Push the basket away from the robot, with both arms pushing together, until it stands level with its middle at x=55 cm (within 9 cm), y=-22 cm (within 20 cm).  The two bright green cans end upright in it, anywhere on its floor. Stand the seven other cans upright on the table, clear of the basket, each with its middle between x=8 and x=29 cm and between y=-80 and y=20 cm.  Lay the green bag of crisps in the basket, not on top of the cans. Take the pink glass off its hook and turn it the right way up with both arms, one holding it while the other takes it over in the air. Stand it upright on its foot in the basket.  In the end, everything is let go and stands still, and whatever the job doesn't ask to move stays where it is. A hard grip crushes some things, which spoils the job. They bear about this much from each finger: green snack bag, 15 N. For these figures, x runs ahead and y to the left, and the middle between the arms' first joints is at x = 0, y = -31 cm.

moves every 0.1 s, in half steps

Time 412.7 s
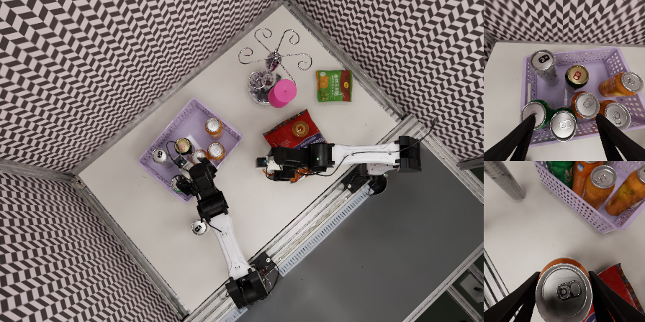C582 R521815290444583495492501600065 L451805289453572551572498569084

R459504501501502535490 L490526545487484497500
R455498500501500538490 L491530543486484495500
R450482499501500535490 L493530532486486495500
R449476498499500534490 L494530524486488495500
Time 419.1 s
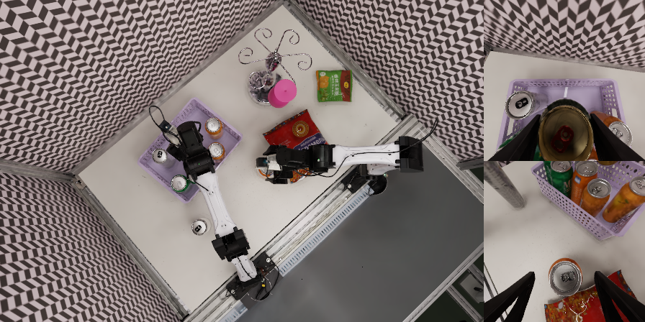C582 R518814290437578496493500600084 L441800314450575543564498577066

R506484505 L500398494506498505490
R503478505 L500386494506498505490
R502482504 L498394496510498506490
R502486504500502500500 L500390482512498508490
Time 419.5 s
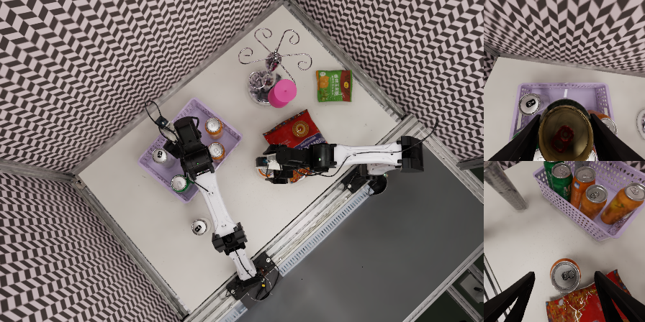C582 R518811290437578496493500600084 L440789314450575544564498577066

R500488506 L502394467512498508490
R498486509 L499384462513498509490
R498486509 L497400470515498510490
R491494511 L493420451512498508490
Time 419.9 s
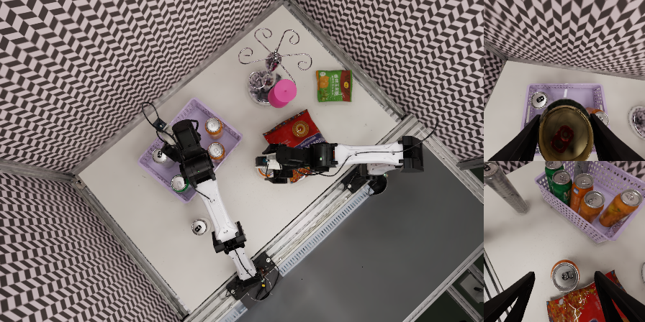C582 R517808290436577496493500600084 L441780310450574545564497577066

R487502512501504498500 L494444428503498505490
R478504516 L495434405505498504490
R481512515 L494400428516498509490
R481518515500504497500 L496390429523498513490
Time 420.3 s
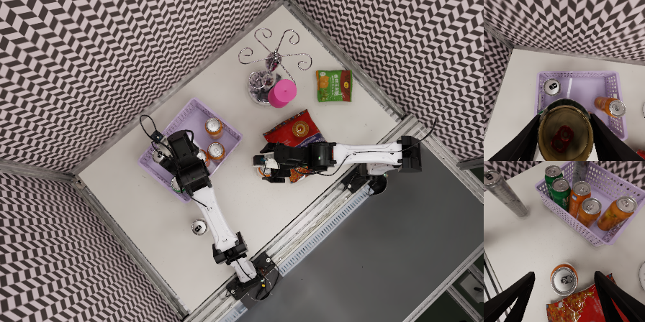C582 R515806290435576496494500600084 L440783298453580537563502578066

R480518517500506497500 L498402426524500516490
R473514519 L500426412519500512490
R474510517 L496426435521500513490
R474510517 L489418443525500517490
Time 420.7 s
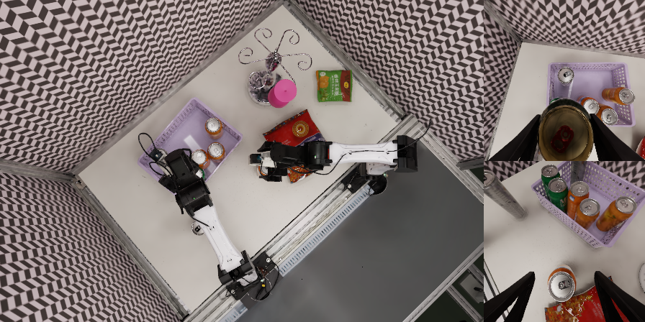C582 R512806292436577497495500600084 L441782285454582534562503578066

R473510516500506500500 L489420443527502518490
R469510518 L494428428525502517490
R475512516 L492426442522500517490
R473514519502506501500 L491422444524500518490
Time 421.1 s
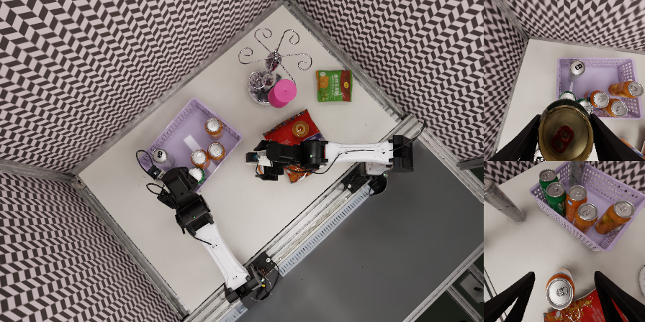C582 R509806293435576497496500600084 L440780273453581535562502579066

R473514519502506501500 L491428444524502518490
R466514521500506503500 L493440427521502516490
R472514520502506501500 L492436440520502517490
R470512522500506503500 L494432444521502519490
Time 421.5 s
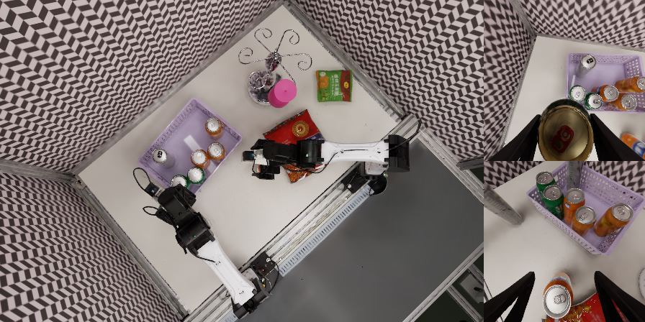C582 R506807294435576498497500600084 L439780261452580535561502579066

R469512520500506503500 L495436442520504520490
R465512522500508503500 L497444428517504517490
R470514519502506501500 L493442441517504517490
R470516519502506501500 L495440442517504520490
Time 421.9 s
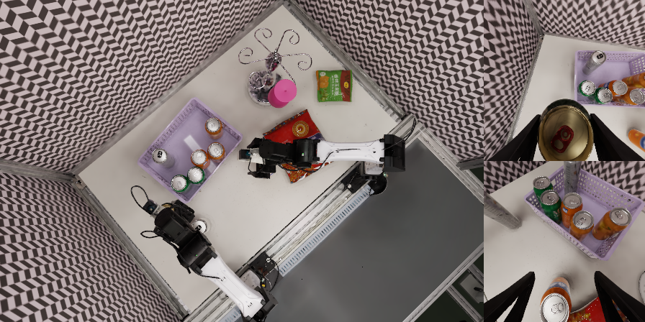C582 R503807295434575499499500600084 L438779249450579536560501580066

R469514520502506501500 L499446441514506518490
R466514523502508501500 L500454428512506516490
R472516520500506500500 L498450442512506516490
R473516522500506500500 L503458442511508518490
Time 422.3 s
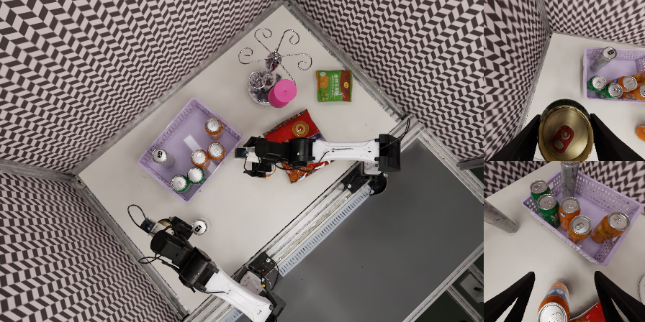C582 R499807296433575500500500600084 L436778236449578535558502581066

R470516522502506501500 L506466442510510516490
R467518522502506501500 L506474430510510516490
R472518520502506501500 L502466446508508518490
R472518520500508500500 L505486464508512518490
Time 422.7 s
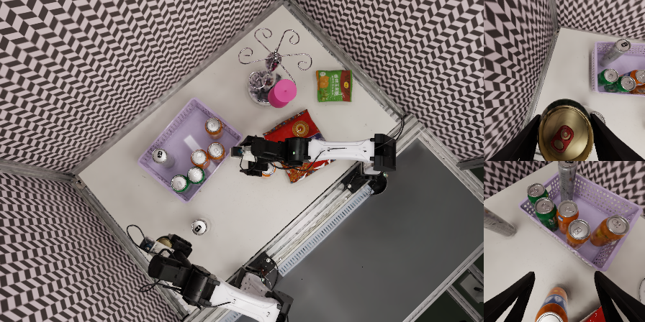C582 R496807297433574501501500600084 L436780224448579534557502582066

R469516523500508503500 L504508474508514518490
R465516525500508503500 L503528473510512516490
R473518522502506501500 L492504482508508521490
R472518523500506500500 L485498502512510526490
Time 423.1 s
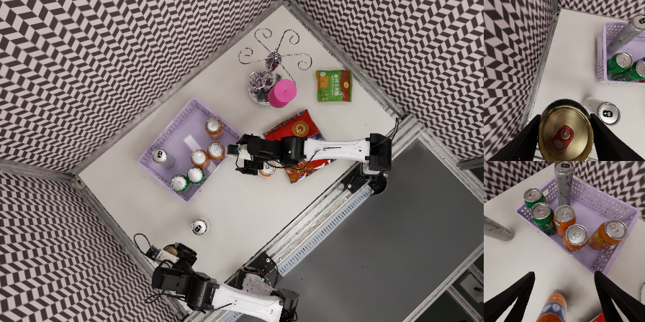C582 R493807299432573502503500600084 L439792217453582533558500581066

R472518523502506501500 L480502520513512530490
R468518525502508501500 L480524520515510529490
R474520520500506500500 L480506517512506526490
R474520520500506500500 L474504517513504528490
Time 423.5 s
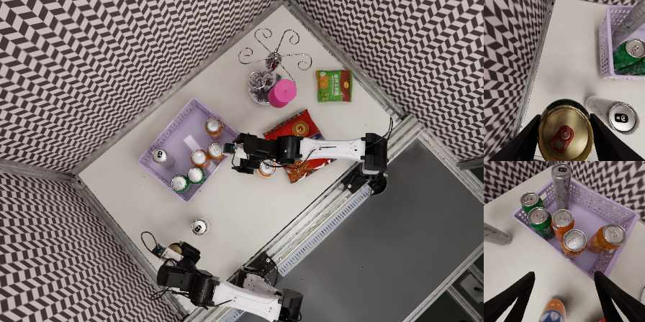C582 R490807300431573503504500600084 L440804217455582535560499580066

R473520522500506500500 L467502519513504530490
R469520523502508501500 L469520518513504530490
R476522521500506500500 L471506517512504526490
R476522521501506498500 L469504518512504529490
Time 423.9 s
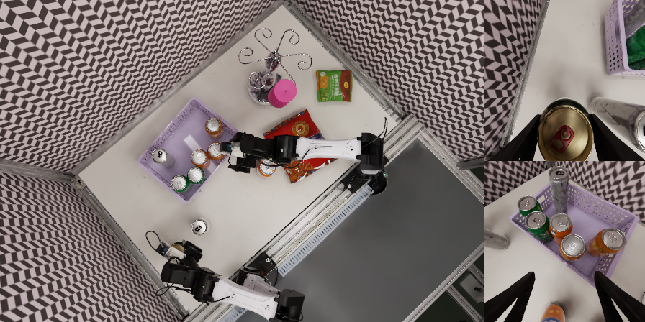C582 R486808301431572504506500600084 L441816217455582535560499580066

R476520521500506500500 L463498521513504530490
R476520521500506500500 L464504519513504530490
R484524518 L467484519513504528490
R481524521501506498500 L464476519512504529490
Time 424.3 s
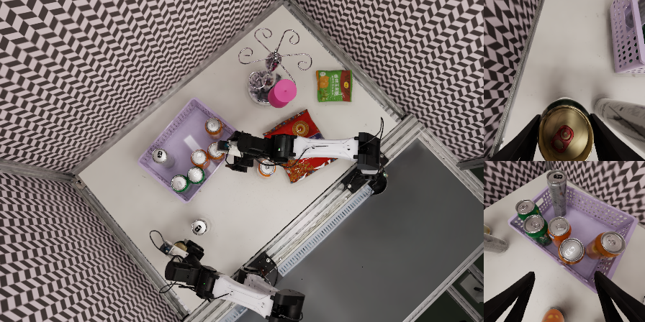C582 R484808302430572504506500600084 L441824217454582535560500580066

R479522521501506498500 L462472519512504529490
R476522521501506498500 L464478519512504526490
R480524520501506498500 L474480517510504519490
R484526521501506498500 L482480514508504515490
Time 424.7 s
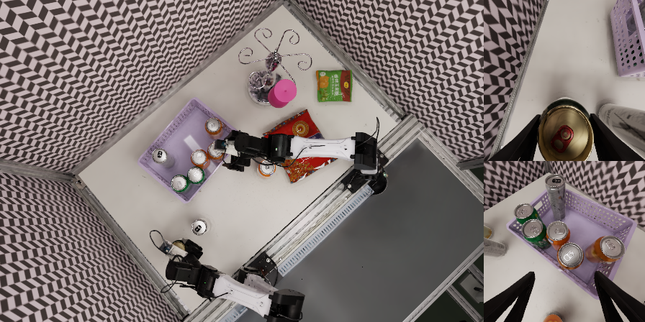C582 R482807302430571505507500600084 L439826217450579536561502580066

R486526519501506498500 L491484511506504508490
R486524519 L495488509506504505490
R483522520 L499494507505504504490
R483522520 L503498508504504501490
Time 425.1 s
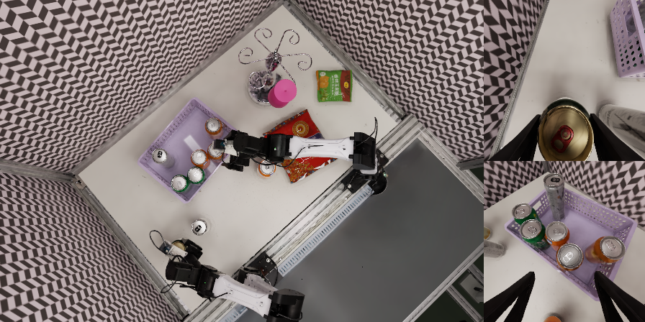C582 R481808303430571506508500600084 L438826218450578537561502579066

R484522518 L505500507
R487522518 L505500507
R490522518 L505500507
R491522516 L505500507
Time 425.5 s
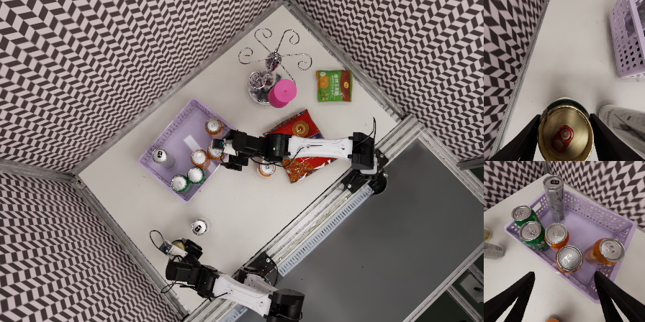C582 R480808303429571506508500600084 L438826218449578537561501579066

R493524517 L505500507
R494524516 L505500504
R494522513 L505500504
R495512509 L505500504
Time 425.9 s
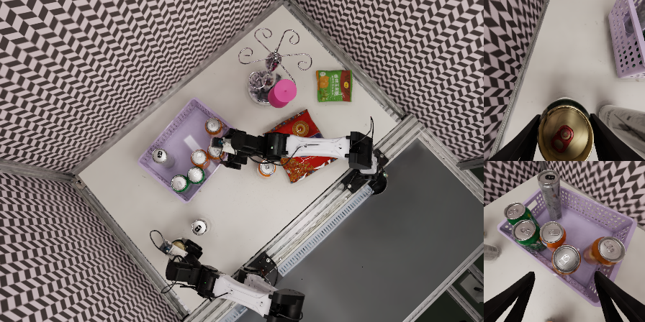C582 R479811305430572507510500600084 L438826218449577538561501579066

R497504503 L505500504
L505500504
L505500504
L503500503
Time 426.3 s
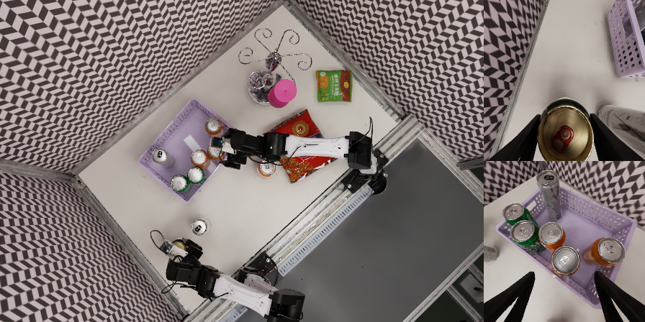C582 R479811305430571507510499600084 L438826218449577538562502579066

L503500503
L503500503
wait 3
R479516503 L502500501500500497519
R458528505 L502500501500500497519
R457528507 L502500501500498497517
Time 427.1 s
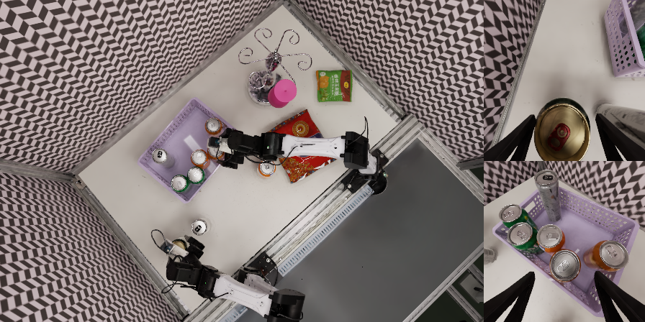C582 R476813306430571507510499599084 L439826219451577540563500578084

R466536505 L495498496
R479530503 L494498495
R477524501 L492496493
R480522501 L492496493
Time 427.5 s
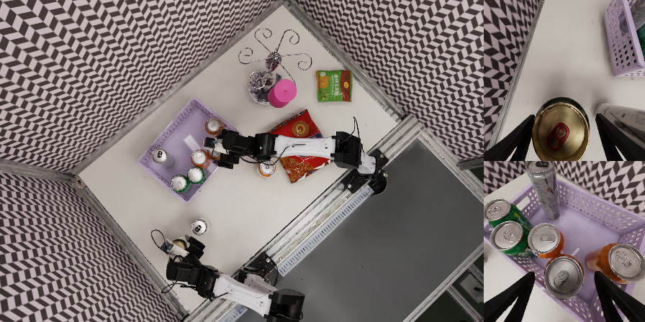C582 R473819307431572507510499599084 L440826219451578540562499578084

R484522500 L492496493
R489518501 L493494496
R493520499 L494494498
R496524499 L496494499
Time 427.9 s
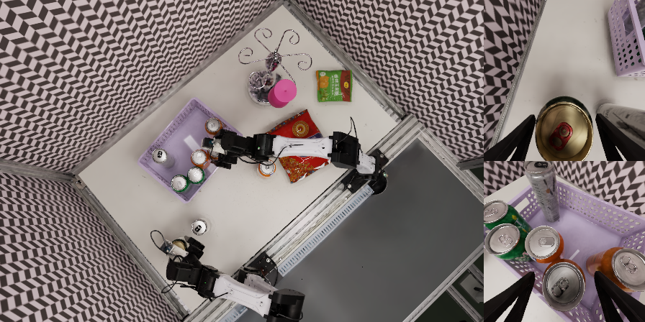C582 R471820307429570508510499599084 L439826218451578538561500579084

R498532499 L496494502
R501538498 L496494502
R501536498 L497494503
R504528498 L499496502
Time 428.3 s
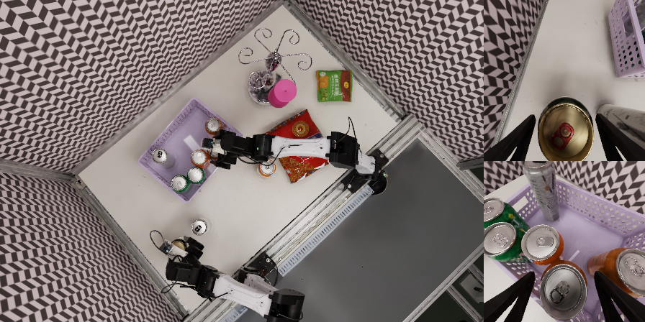C582 R470822307429570508510499599084 L439826218450578538561500579084

R504522498
R504520498
R504518498
R505518497
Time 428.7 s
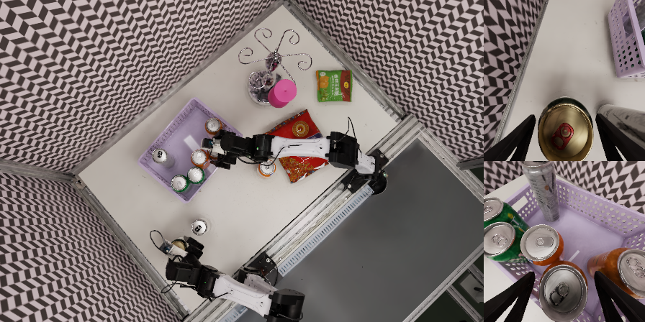C582 R470823307429570508510499599084 L439826218450578538561501579084

R505518497
R504514498
R501508498
hold
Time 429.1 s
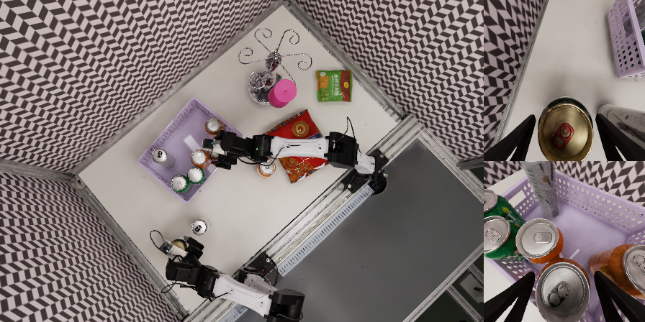C582 R471825307430571508510499599084 L439826218450578538561501579084

hold
R498498499500500500460 L503482500
R500498500500500500460 L504466498
R498498499500500500460 L504444498
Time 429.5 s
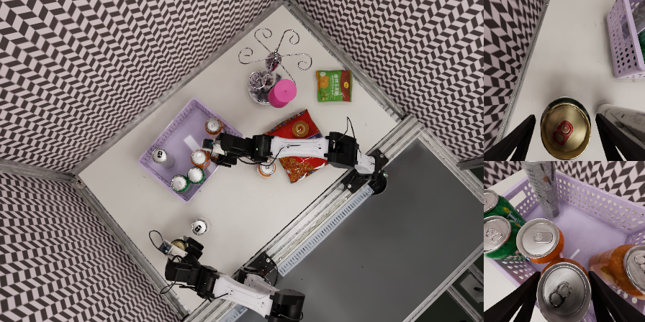C582 R471825307430571507510500600066 L439822218450578538561501579084

R500500500500500500460 L507434498
R489452501501500511460 L514428499498504499500
R476404503503500521460 L520428499498504496500
R476378503503500521490 L525440508498508493500
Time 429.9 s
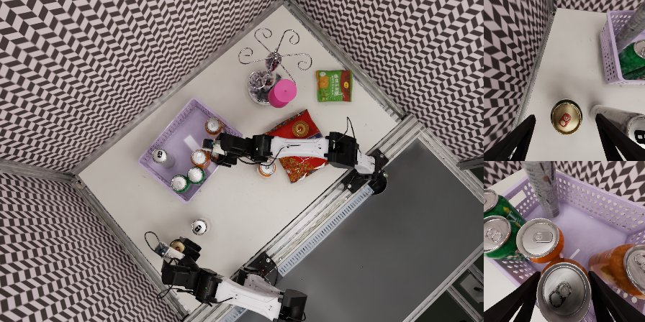C582 R471825307430572507510500600066 L438810218448576539561502579084

R477352501503500521490 L527454518497512492500
R477330501503500524490 L529476528495516490500
R482354503503500524490 L524496521495512490500
R486352501501500523490 L518502519494512492500
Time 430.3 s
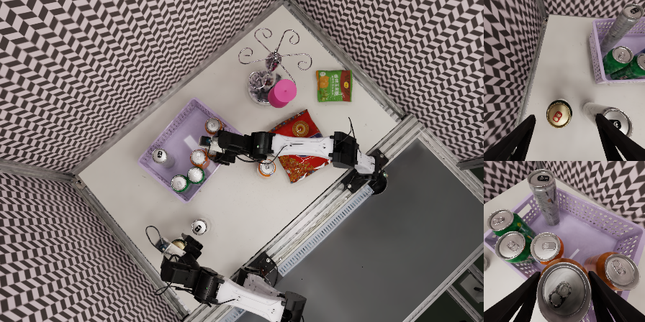C582 R470815307431572508510499599066 L441803222452577542566501575084

R490344499501500523490 L514498520494512495500
R487350499503500524490 L508494518494510498500
R487374499503500524490 L503498508496506499500
R495382496501500520490 L507502514496508499500
